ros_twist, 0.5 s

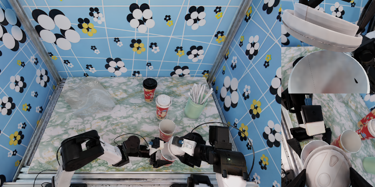R 133 -227 222, 45 51 -73, 88 -37 29, 73. L 141 -188 126, -7 -100 -4, -100 7 1, 79. Camera -119 -56 885, 64 0 -77, 0 -100 0

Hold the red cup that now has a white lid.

right_twist: {linear: {x: 0.006, y: 0.042, z: -0.031}, angular: {x: -0.01, y: 0.30, z: 0.32}}
right_gripper: {position: 0.069}
left_twist: {linear: {x: 0.000, y: 0.000, z: 0.000}, angular: {x: 0.00, y: 0.00, z: 0.00}}
left_gripper: {position: 0.076}
